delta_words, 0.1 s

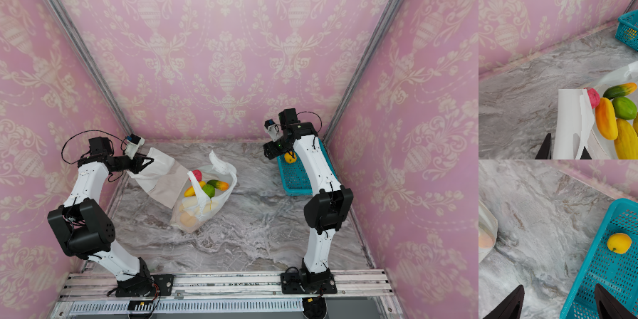R 146 638 569, -23 87 44, 88 -1 48, 71. L -386 660 541, 55 55 62, 79 -12 -60, 18. Camera 880, 0 77 63, 100 0 0

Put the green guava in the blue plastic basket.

R left 36 up 23 near 42 tipaway 2 ccw 5 tipleft 1 close 6 L right 0 tipaway 0 close 4
